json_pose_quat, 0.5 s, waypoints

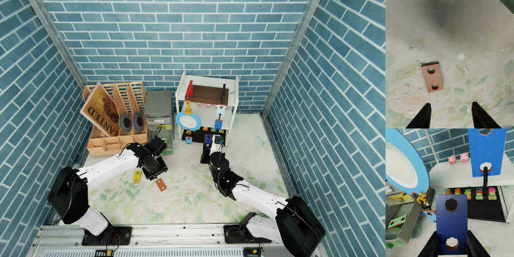R 339 -144 201, 96 16 -23, 10 -96 -25, 34. L 248 88 94, 10 -20 -98, 50 -84 22, 51. Camera -128 -60 894, 64 -1 -77, -1 -100 1
{"right": {"position": [0.339, -0.144, 0.201], "rotation": [0.133, -0.782, 0.037, -0.608], "gripper": 0.034}, "left": {"position": [0.248, 0.088, 0.094], "rotation": [0.109, 0.959, 0.261, 0.022], "gripper": 0.051}}

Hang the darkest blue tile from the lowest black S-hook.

{"right": {"position": [0.358, -0.182, 0.177], "rotation": [-0.067, -0.725, 0.066, -0.682], "gripper": 0.028}, "left": {"position": [0.238, 0.102, 0.066], "rotation": [-0.001, 0.954, 0.298, -0.002]}}
